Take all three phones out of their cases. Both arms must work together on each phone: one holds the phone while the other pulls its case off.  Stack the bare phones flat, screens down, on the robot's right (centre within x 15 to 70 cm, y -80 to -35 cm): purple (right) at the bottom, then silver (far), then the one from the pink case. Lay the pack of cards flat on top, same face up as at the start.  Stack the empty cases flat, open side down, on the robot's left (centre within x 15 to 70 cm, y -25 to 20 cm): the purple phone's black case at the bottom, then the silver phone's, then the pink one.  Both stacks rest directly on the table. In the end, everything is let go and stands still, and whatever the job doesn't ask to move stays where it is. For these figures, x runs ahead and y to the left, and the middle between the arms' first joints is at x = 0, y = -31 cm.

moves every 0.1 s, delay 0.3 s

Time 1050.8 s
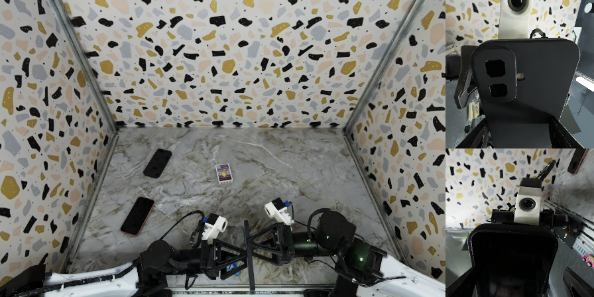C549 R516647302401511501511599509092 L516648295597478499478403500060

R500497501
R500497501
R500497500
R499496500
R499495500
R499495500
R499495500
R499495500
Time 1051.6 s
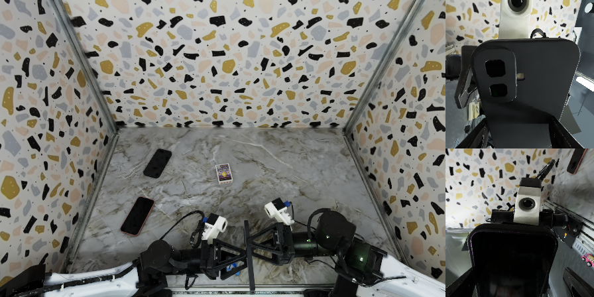C549 R516647302401512501512599509092 L516648295597478499478403500060

R499495499
R499495499
R499495500
R500495500
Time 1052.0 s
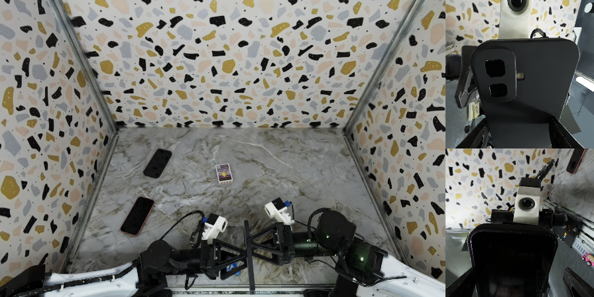C549 R516647302401512501512599509092 L516648295597478499478403500060

R500495500
R500495500
R500496500
R500496500
R500496500
R500497500
R500497500
R500497500
R499498500
R499498500
R500498500
R500498500
hold
R500498500
R500498500 L500502500
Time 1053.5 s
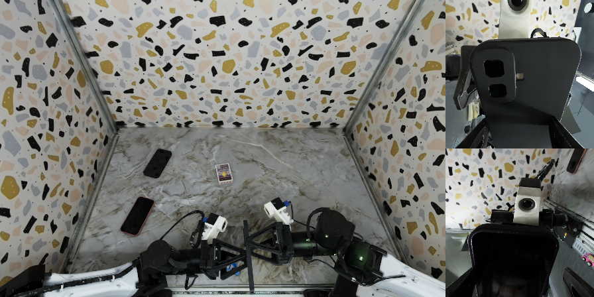C549 R515647302401512501512599509092 L516648295597477499477403499060

R500497500
R500496500
R500497500
hold
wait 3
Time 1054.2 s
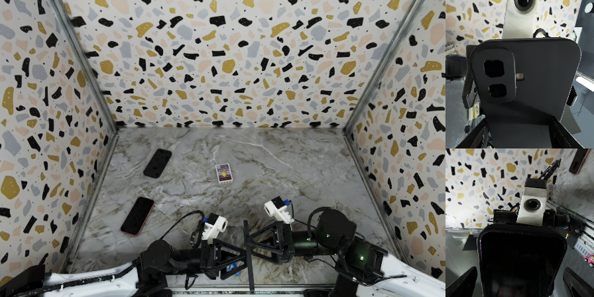C549 R515646302401511501511599510092 L516648295598478499478402500060

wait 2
R502501500
R505501500
R507501500
R509501499
R510501499
R510502499
R510503498
R510503498
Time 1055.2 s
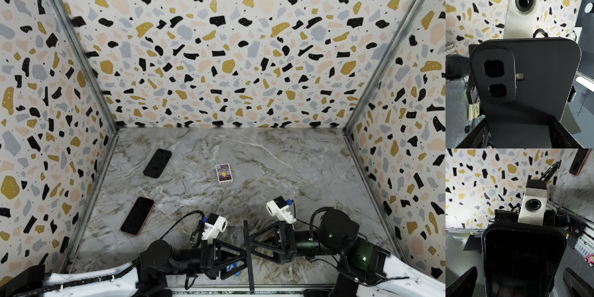C549 R517645303401510502510599510092 L516648295598478499478402500060

R507504497
R504504497
R502504497
R502504498
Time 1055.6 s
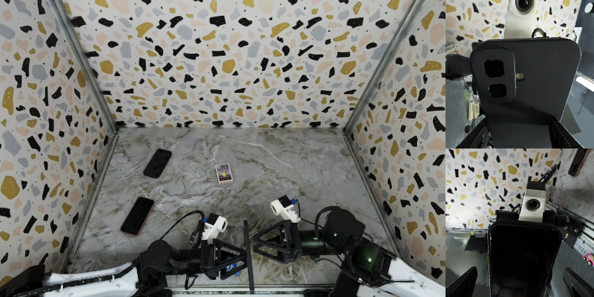C549 R519644303401510502510599510092 L516648295598478499478402500060

R502504498
R502503498
R502503499
R501502499
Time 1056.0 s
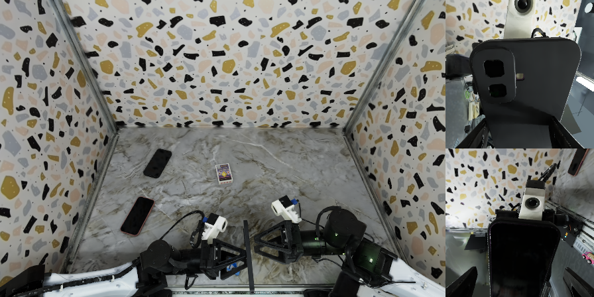C549 R520645303401511502511599509092 L516648295598478499478402500060

hold
hold
hold
R500500494498500500500
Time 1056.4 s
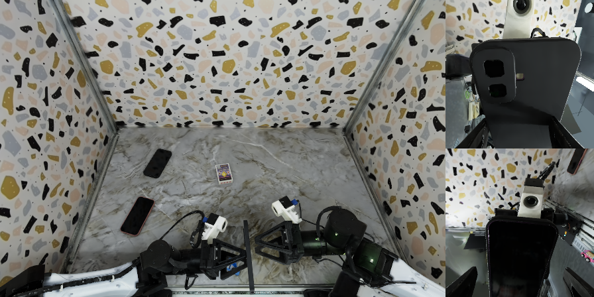C549 R520645302401511501511599509092 L516648295598478499478402500060

R499500490496500500500
R499500489495501500500
R498502494495502499500
R498504498494503499500
R498504498494504499500
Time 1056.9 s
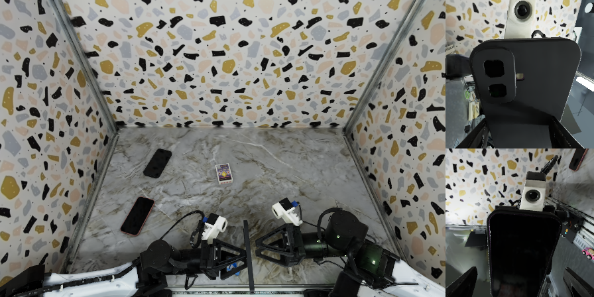C549 R520644300401511498510599509092 L516648295598478499478402500060

R498503496494503499500
R498504495494503499500
R498504498494504499500
R499504500495504499500
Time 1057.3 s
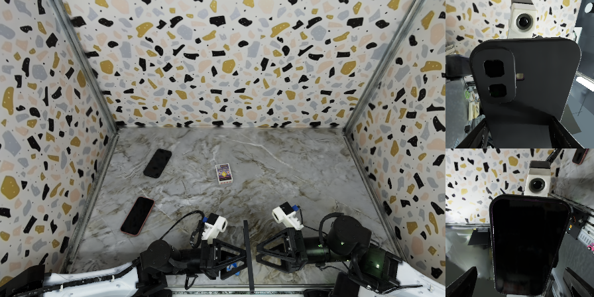C549 R520643296400510497509599506092 L516648295598478499478402500060

R499505503496504499500
R499506504497504498500
R499505504497503498500
R499505503498502499500
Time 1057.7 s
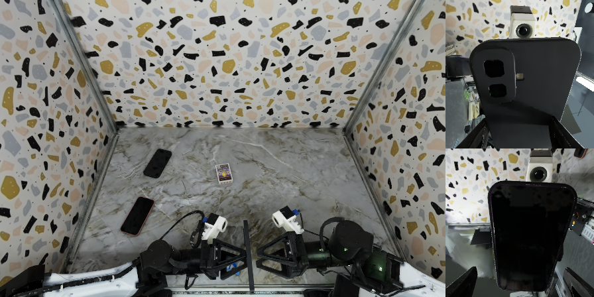C549 R520643294400509497509600503092 L516648295598478499478402500060

R499504503498502499500
R499503502
R499503502
R499503501
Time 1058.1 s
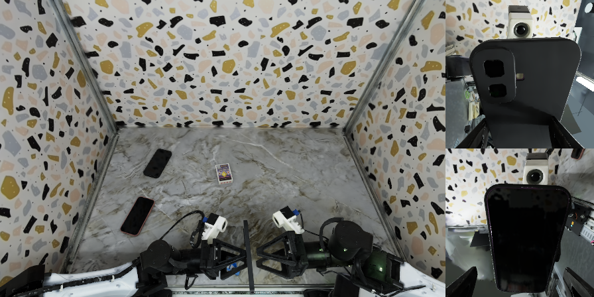C549 R520644295401510499510599502092 L516648295598478499478402500060

R499503500
R499503500
R499503500
R499503500
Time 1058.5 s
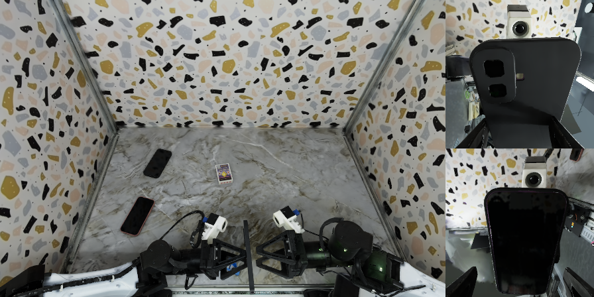C549 R520644295401510500510599501092 L516648295598478499478402500060

R499503500
R499502500
hold
hold
hold
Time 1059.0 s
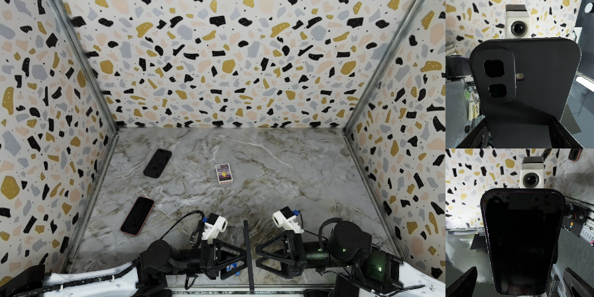C549 R520644295401511500511599500092 L516648295598478499478402500060

hold
R500498499
R500497499
R500497499
R500497500
R500497500
R500497500
R500497500
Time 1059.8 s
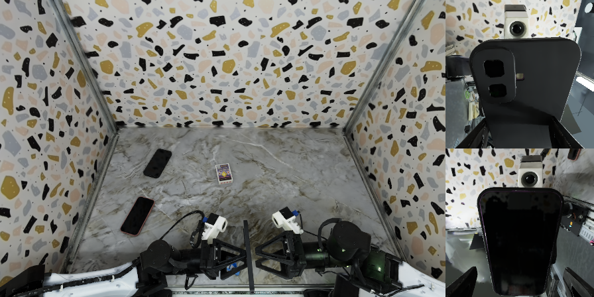C549 R520645295401511500511599500092 L516648295598478499478402500060

R500497500
R500497501
R501497501
R501497501
R501497500
R500497500
R501497500
R501497500
R500497500501500501471
R500497499501500501471
R500497500501500501484
R501497500
R501497500
R500497500
